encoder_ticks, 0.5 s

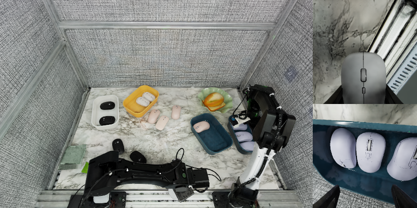R joints -18 123 107 -84 16 -114, 341 -460 99, -24 -20 -95, 96 10 -27, 79. L joints -85 101 74 -53 -3 -22, 37 -46 83, 7 -15 -99, -89 -45 0, 55. Camera -130 69 881, 63 -1 -77, 0 -100 1
1848,3442,3260,1093,2227,746,79,1079,3198,2887,1444,2014,1798,55

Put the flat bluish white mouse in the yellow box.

1848,3433,3276,1051,2228,746,80,1081,3181,2896,1411,2014,1801,36
